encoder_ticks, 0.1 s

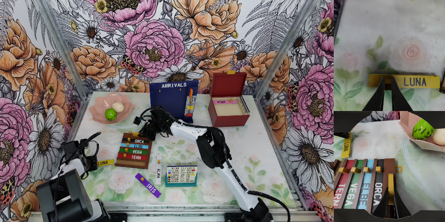R joints 41 149 120 -19 -33 -30, 418 183 33, 8 78 -63, 100 -10 0, 10. L joints 29 77 29 -16 8 16, 251 414 24, 45 8 -89, 18 -98 0, 11. Camera -140 58 887, 65 -2 -76, -1 -100 2
2518,3746,3416,1837,1676,1707,10,2376,2921,2375,1866,2141,2231,11

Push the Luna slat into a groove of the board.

2519,3741,3404,1847,1688,1719,0,2374,2917,2375,1868,2137,2229,0
